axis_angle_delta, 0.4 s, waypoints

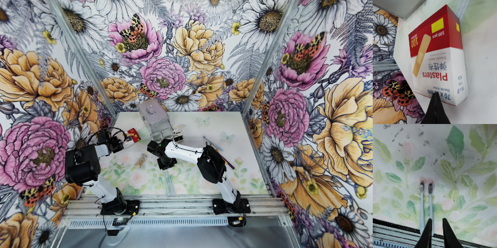R 206 52 82, 4 1 -100, 36 -93 1, 18. L 405 409 54, 71 -3 -71, -66 -38 -64, 0. Camera -149 -51 902, 65 -1 -76, -1 -100 0

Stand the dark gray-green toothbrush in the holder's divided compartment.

right position: -1.5 0.7 -0.4; rotation: -0.39 0.91 -0.12 5.5; gripper: 1.8
left position: -0.3 -0.4 -0.6; rotation: -0.46 0.84 -0.30 1.3
